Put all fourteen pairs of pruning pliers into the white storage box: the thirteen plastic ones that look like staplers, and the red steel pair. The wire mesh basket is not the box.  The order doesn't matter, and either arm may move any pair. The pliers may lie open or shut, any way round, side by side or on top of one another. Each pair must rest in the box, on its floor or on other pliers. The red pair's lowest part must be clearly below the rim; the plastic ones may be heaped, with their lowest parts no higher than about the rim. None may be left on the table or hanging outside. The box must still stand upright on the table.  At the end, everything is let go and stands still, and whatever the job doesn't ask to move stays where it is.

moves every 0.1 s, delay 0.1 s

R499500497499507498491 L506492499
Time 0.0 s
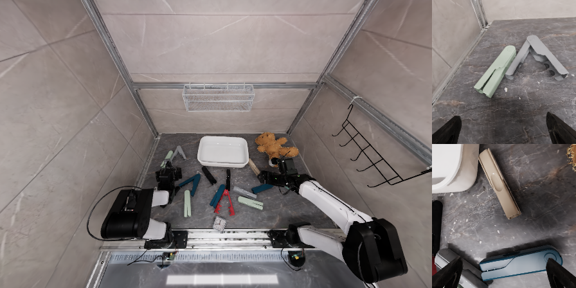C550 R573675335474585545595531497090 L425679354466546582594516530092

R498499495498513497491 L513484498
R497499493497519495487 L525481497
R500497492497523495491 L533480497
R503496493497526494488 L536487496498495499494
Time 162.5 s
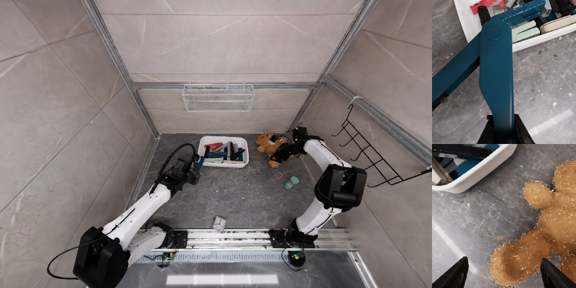C550 R593663369464588532569502573079 L474659341525579556591501458017

L522485528498509500490
L523488531498510500490
L524491532499510500490
L525493533499510500490
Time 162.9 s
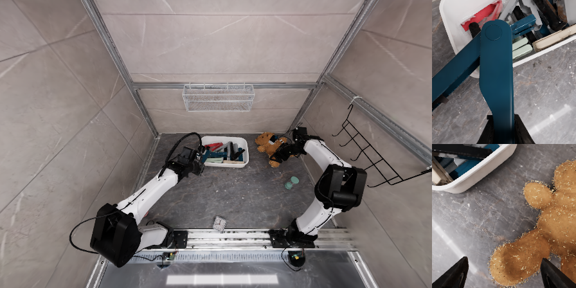C550 R593663369464588532569502573079 L481657350528580553588501452017

L525494533500510500490
L526495534500510499490
L527496534500510499490
L527498534500509499490
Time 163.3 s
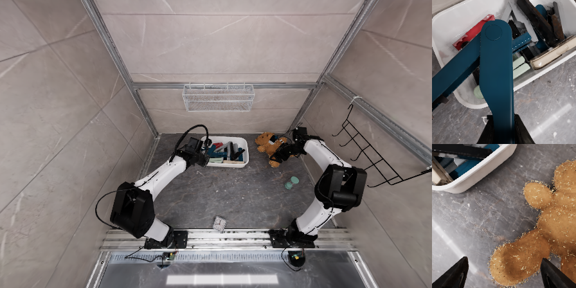C550 R593663369464588532569502573079 L489658364533580550583501444017

L527499533499509499490
L527502532499509500490
L527503531499510500490
L519503518499508500490
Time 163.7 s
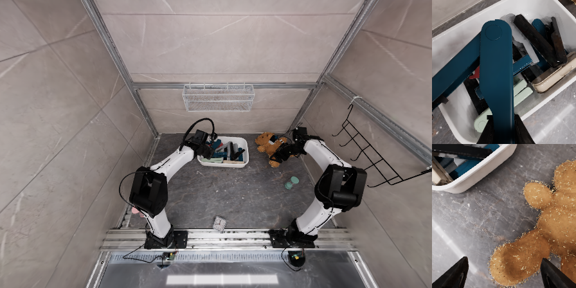C550 R593663369464588532569502573079 L495659375536580549579502439017

L517504515498507499490
L517504513498506499490
L519503518499506499490
L515503510498505500490
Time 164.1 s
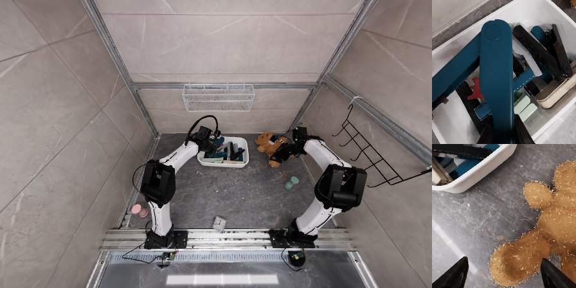C550 R593663369464588532569502573079 L499661382538580547576502435017

L512504506498505500490
L511503505498504500490
L511503506498504499490
L511504505498504499490
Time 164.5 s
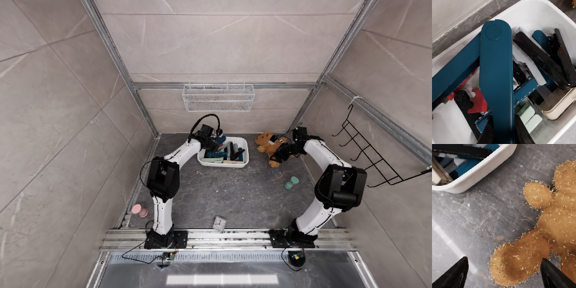C550 R593663369464588532569502573079 L501663386539580546575502434017

L510504503498504499490
L510503503498504500490
L510502504498503500490
L510502504498503499490
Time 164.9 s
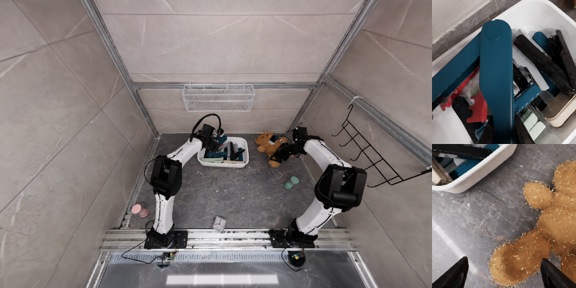C550 R593663369464588532569502573079 L503664388540580545574502432017

L508502501498503499490
L507501498498503499490
L506500497498502500490
L506499497
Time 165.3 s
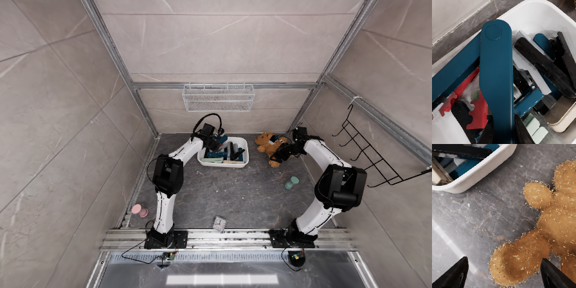C550 R593663369464588532569502573079 L503665389540580545573501432017

L506499498
L506499497
L505500497
L505500496
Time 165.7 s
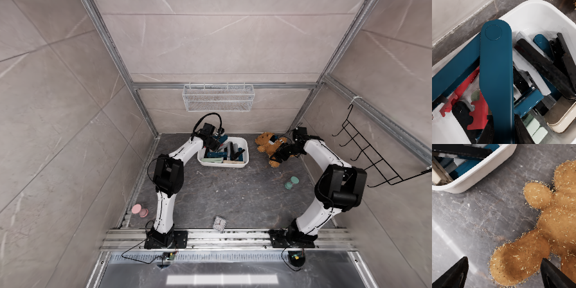C550 R593663369464588532569502573079 L504664389540580544573501432017

L504501497
L503501498
hold
hold
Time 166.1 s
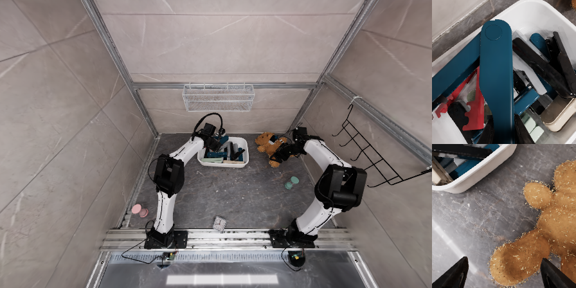C550 R593663369464588532569502573079 L505664388541581543572500431017

hold
L494504494
L488509488500499499490
L488519488501498499490
L490515493503497499490
L496499504507498497490
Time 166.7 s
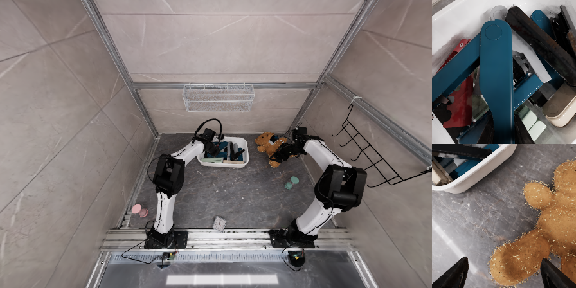C550 R593663369464588532569502573079 L503677382539585537572497431017

L498489510509498496490
L497485509508498497514
L497486505506498498511
L496486503505498498510
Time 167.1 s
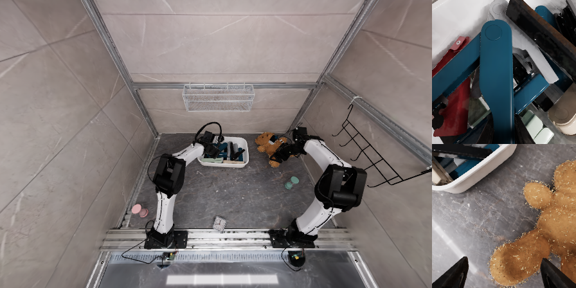C550 R593663369464588532569502573079 L503677384540582540572499431028

L495487502504498498500
L494487502503498499500
L494486501503498499500
L493476499503498499500
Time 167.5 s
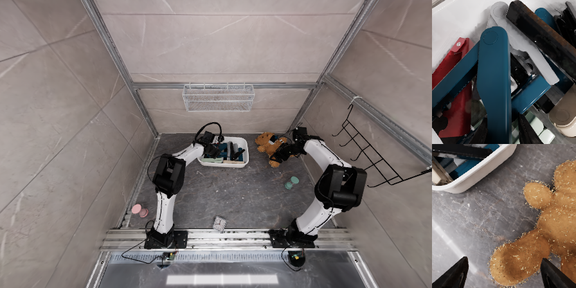C550 R593663369464588532569502573079 L503676384541582541572499431028

L490469497503498499500
L488463493
L485464487
L482471478497499501527
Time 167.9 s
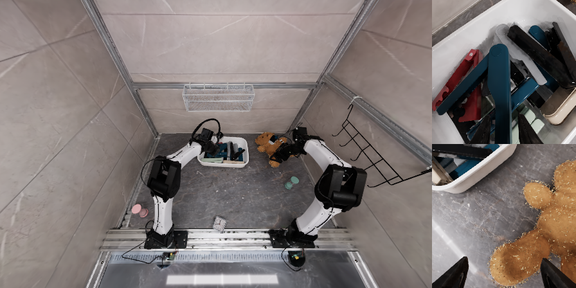C550 R593663369464588532569502573079 L501663382542578546573501431034

L480477471496499502527
L479490463496499502540
L479502458495500502529
L480511460495500502519
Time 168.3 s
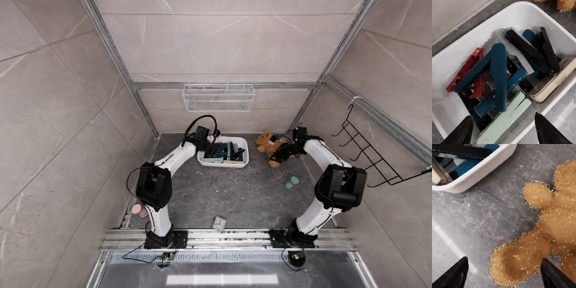C550 R593663369464588532569502573079 L496657373542578546573501432080

L483512468496500502505
L487510477
L492506488
L494505491
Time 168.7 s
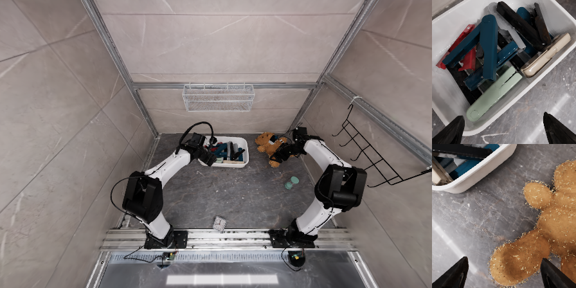C550 R593663369464588532569502573079 L492660363540581543573500432085

L494506493
L494507492
L495506493
L495505495
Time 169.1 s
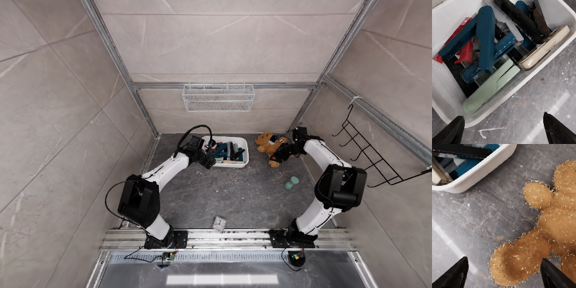C550 R593663369464588532569502573079 L490661360540581543573500432085

L495505495
L495505495
L496505495
L497504497
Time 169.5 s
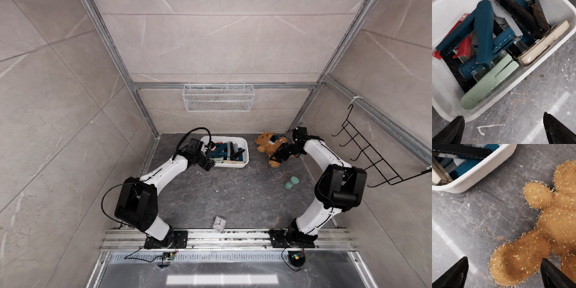C550 R593663369464588532569502573079 L489662358540581543573500432085

L498502500
L499502501
L499502501
L498502501
L498502501
L498502501
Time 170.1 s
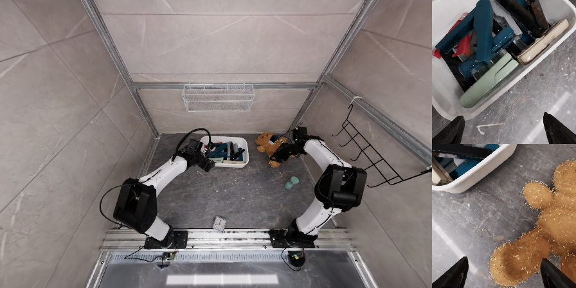C550 R593663369464588532569502573079 L489662358540580544573500432085

L499502500
L500502500
L500502500
L500502499
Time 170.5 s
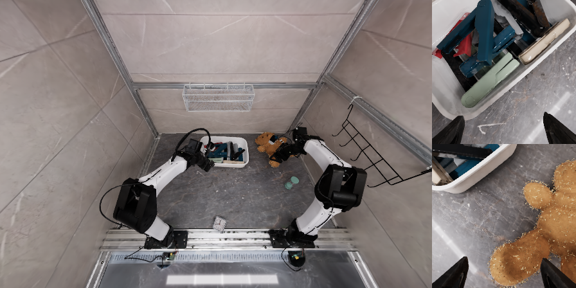C550 R593663369464588532569502573079 L489662358540580544573500432085

L500502500
L500502500
hold
hold
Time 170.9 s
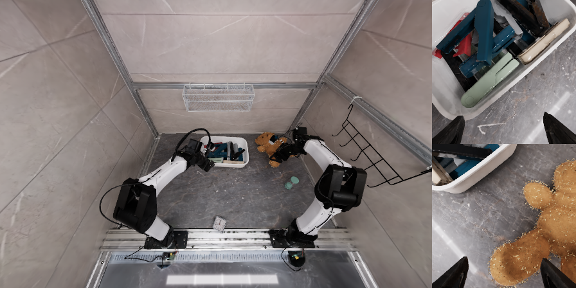C550 R593663369464588532569502573079 L489662358540580544573500432085

hold
hold
hold
hold
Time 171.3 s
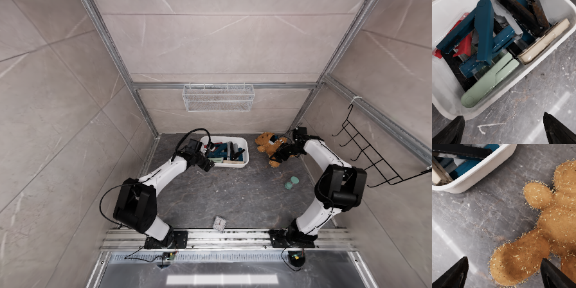C550 R593663369464588532569502573079 L489662358541580544573500432085

hold
hold
hold
